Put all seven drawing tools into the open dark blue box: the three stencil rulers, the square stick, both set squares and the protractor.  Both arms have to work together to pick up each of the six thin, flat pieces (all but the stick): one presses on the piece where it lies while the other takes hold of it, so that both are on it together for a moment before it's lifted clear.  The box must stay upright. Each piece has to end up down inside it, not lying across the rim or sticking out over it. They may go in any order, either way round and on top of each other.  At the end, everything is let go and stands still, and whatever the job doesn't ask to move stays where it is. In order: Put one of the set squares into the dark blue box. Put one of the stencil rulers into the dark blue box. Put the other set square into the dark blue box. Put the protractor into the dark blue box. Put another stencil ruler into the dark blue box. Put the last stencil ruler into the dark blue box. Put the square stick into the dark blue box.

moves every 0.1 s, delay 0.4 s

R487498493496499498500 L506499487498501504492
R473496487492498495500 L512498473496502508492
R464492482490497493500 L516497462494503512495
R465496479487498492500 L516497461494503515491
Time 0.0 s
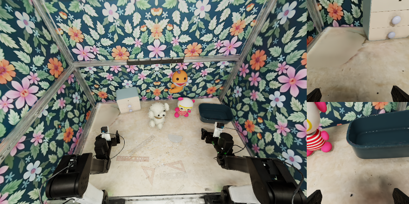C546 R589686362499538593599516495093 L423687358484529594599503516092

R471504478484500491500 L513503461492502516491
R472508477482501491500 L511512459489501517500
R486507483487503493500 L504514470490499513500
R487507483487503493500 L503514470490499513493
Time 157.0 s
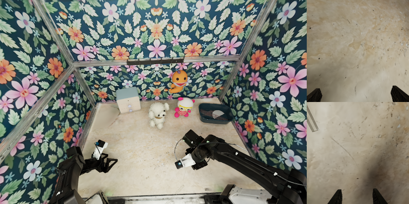C546 R547685307489599502462493592040 L437685315557566548581462456091

R477514467497493499500
R484513474497495499500
R485511475498497500500
R481508473498496501500
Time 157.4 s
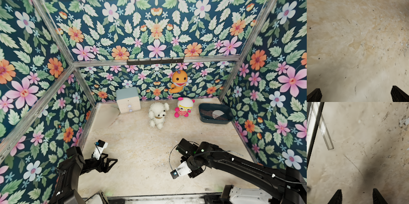C546 R540687299488599500454494589040 L437685315557566548581462456091

R477508468497494502500
R482507475498495502500
R483505480498497503500
R484503481498497503500
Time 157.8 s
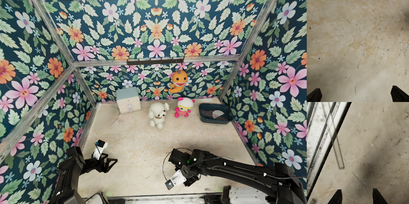C546 R533689290490599497447497585040 L437685315557566548581462456091

R485504481497497502500
R486502483497497503500
R487500486498498503500
R489499488498498503500
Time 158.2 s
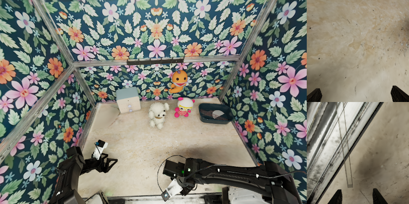C546 R528692282491599495441499581040 L437685315557566548581462456091

R490499489498498503500
R491499490498498503500
R492499490498498503500
R491499489498498503500
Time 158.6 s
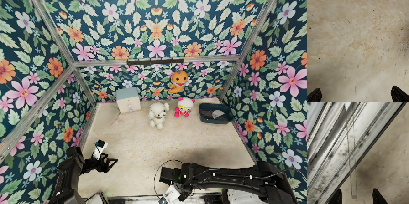C546 R525694277492599493438500578040 L437685315557566548581462456091

R493499492498499503500
R494498494498499503500
R496497496498500503500
R496497496498499503500
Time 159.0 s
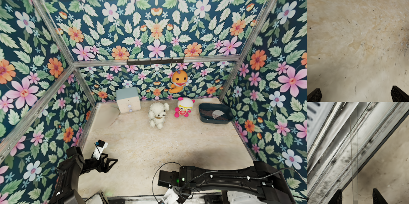C546 R524695275492599493436501577040 L437685315557566548581462456091

R497497496
R497497497
R498498497
R498498498
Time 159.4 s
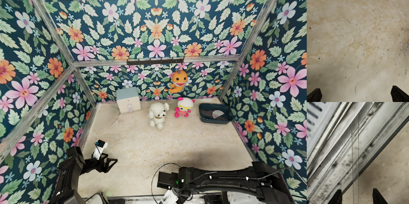C546 R523695274492599492436501577040 L437685315557566548581462456091

R499498499
hold
hold
hold
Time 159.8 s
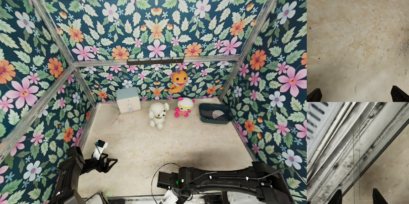C546 R523695273491599491436502577040 L437685315557566548581462456091

hold
hold
hold
hold
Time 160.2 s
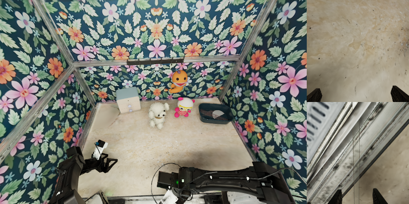C546 R522694273490599490436501577040 L437685315557566548581462456091

R501507499
R500514499501501499500
R501519499
R502521500
R501520501
R501519501500502498500
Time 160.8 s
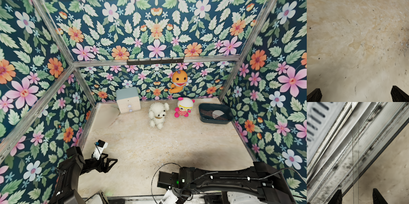C546 R522695273489599490436500576040 L437685315557566548581462456091

R501517501
R503517501500502497500
R503515501500502497500
R504515501500502497500
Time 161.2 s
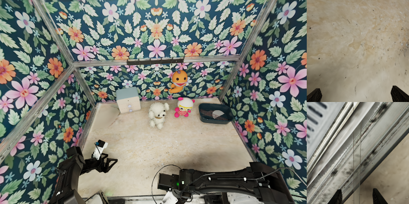C546 R522698272488599490435500576040 L437685314557566548581462456091

R505515501500502497500
R505513501500502497500
R505511501500502497500
R505509501500502497500
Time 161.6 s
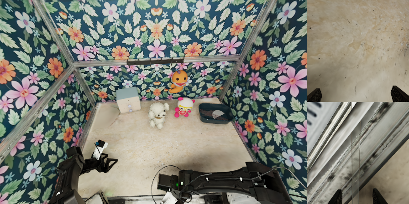C546 R521701272488599490435499576040 L437685314557566548581462456091

R505509501500502496500
R506509501500502496500
R506508501500502496500
R505507501500502497500
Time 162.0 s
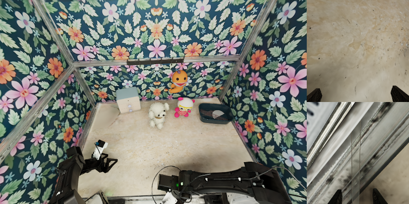C546 R521702272487599490435499576040 L437685314557566548581462456091

R503504501
R502502501
hold
hold
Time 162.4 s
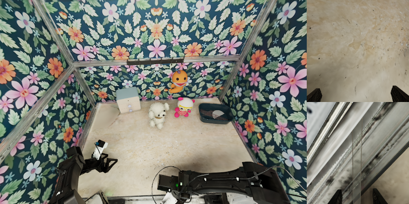C546 R522704272489599490435500576040 L437685314557566548581462456091

hold
R500500501501500500460
R500500501501499500460
R500500501500499500483
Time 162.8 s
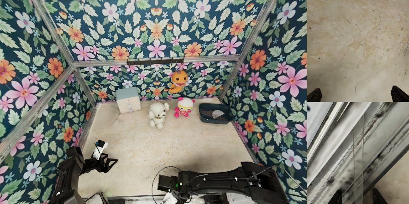C546 R523704272490599490436501577040 L437685314557566548581462456091

R500500501500500500491
R500500500500500500491
R500500499500499500491
hold
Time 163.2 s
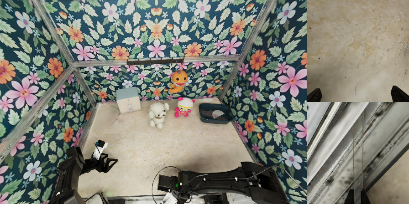C546 R523704272490599491436501577009 L437685314557566548581462456091

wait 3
R506498507
R512496514500500499491
R514495520
R515495523
R513493523
R510491522501497501491
R510489522501497501491
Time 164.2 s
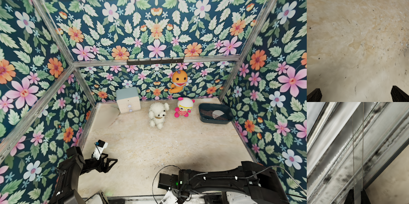C546 R523704275490599490437501577009 L437685314557566548581462456091

R509488522501497501491
R509482522501497502491
R508476522501498502491
R513462525502500503491
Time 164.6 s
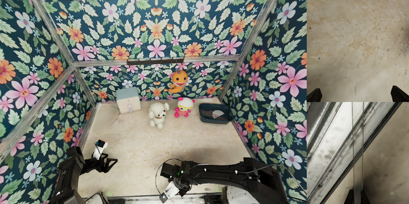C546 R527704283491599491438502578009 L437685314557566548581462456091

R518453526503502502491
R526457528503503501491
R531468527503503500491
R535478526502504498491
